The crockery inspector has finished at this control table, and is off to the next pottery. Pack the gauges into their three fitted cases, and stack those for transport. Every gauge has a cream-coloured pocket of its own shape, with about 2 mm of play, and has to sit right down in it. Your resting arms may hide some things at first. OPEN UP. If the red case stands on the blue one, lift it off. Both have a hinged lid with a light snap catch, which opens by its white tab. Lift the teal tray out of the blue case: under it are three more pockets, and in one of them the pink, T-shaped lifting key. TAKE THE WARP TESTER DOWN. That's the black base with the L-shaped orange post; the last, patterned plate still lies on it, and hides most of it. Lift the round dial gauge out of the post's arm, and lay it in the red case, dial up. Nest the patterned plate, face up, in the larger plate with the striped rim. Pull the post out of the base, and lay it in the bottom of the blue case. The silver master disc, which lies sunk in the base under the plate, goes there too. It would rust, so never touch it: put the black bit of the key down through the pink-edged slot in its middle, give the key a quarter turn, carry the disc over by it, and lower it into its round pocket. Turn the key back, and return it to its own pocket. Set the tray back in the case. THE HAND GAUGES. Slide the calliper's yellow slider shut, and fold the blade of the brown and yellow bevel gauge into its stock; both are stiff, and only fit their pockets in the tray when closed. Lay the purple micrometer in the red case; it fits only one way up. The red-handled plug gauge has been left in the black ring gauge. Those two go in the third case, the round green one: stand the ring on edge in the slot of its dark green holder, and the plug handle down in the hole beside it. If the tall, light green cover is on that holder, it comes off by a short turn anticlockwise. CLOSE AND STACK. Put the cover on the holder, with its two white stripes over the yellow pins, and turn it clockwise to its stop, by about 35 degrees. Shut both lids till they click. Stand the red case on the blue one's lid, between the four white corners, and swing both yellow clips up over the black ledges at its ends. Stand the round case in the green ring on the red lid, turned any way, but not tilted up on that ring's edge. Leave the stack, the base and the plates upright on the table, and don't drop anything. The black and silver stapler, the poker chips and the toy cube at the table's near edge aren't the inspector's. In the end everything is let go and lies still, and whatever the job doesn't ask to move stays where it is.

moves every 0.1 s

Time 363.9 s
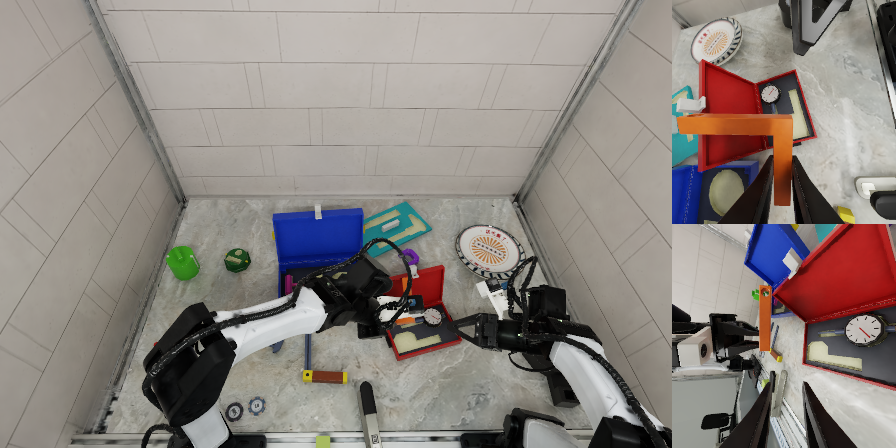C549 R565688335415541534550583524030 L534691342562577518502521402018

L457488508492501511500
L458490507492501511500
L457494508492501511500
L457496508492501510500
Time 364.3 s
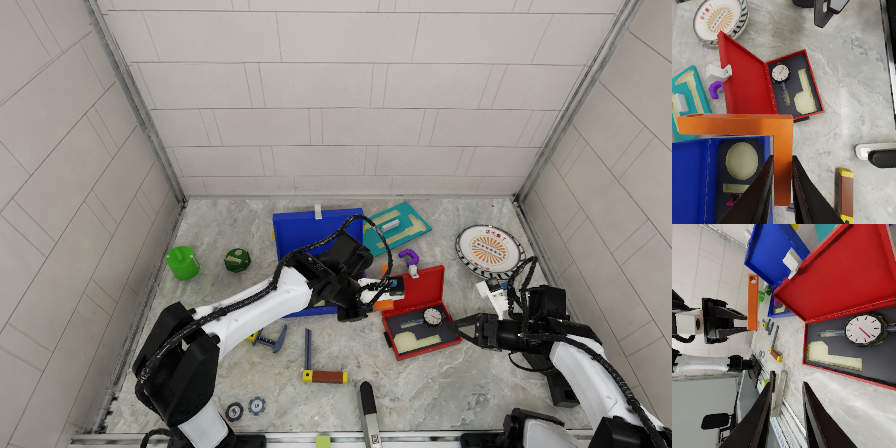C549 R565688335415541534550583524030 L522686348555582516503517402018

L459498508492501509500
L459503509492501509500
L460508510493501510500
L462512510493501510500
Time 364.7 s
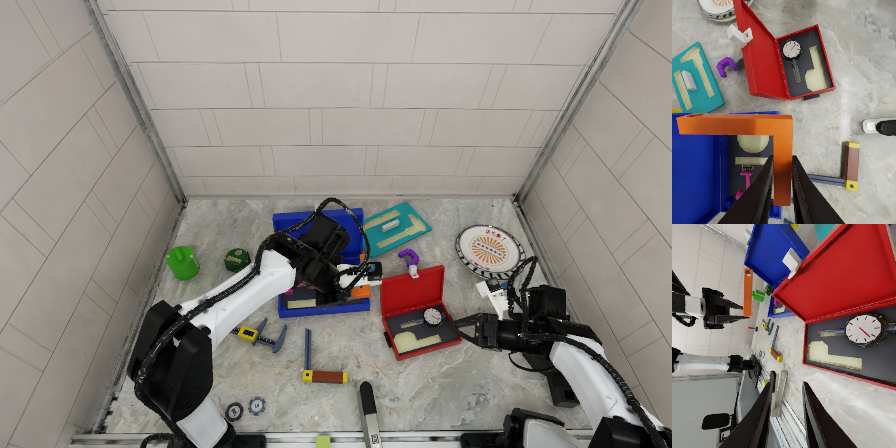C549 R565688335415541534550583523030 L509684355549586516504516401018

L463521511492501510500
L464528512491500511500
L465532512491500511500
L466536511491499511500
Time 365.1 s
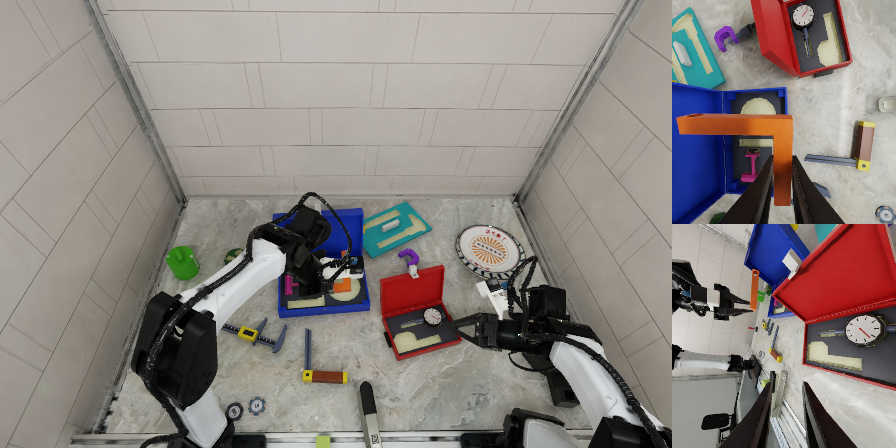C549 R565688335415541534550583524030 L499689361542590514505513401018

L467538512492499511500
L467539512492498511500
L468543510491497512500
L471543508491497512500
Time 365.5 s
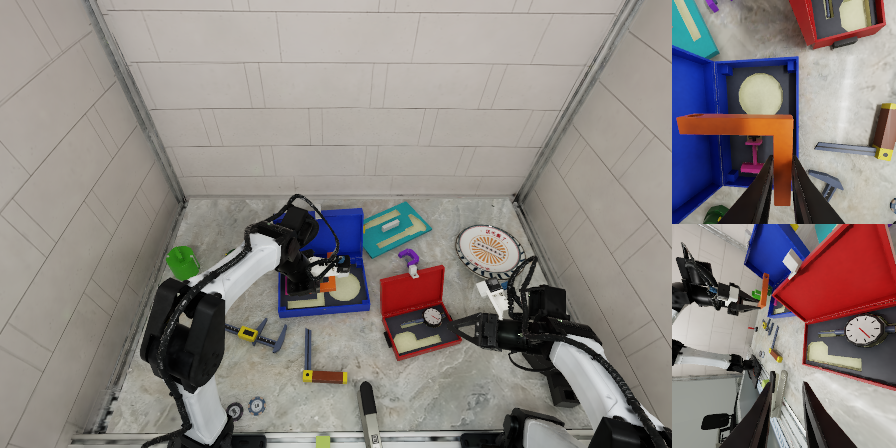C549 R565688335415541534550583524030 L490697366535593511508509401018

L478536504492498510500
L481534503493499508500
L483531502494499507500
L484532501493498507500
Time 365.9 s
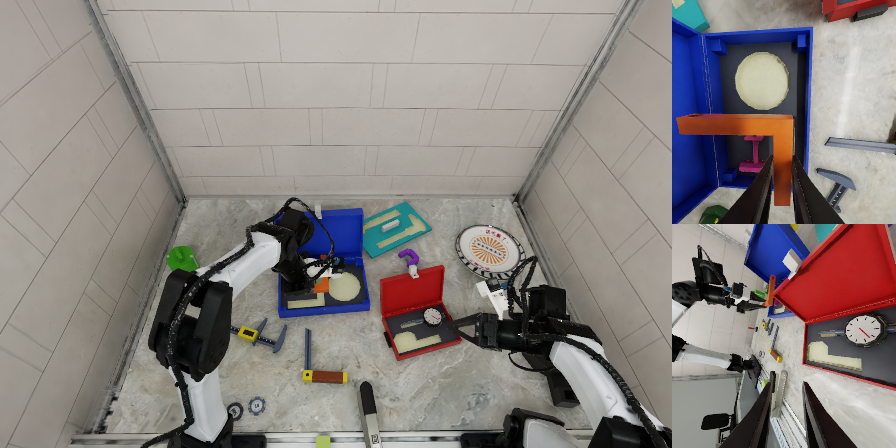C549 R565688335415541534550583524030 L486703369531595510508508401018

L486530497493498507500
L488530494492498506500
L490528492492499505500
L491528490492499504500
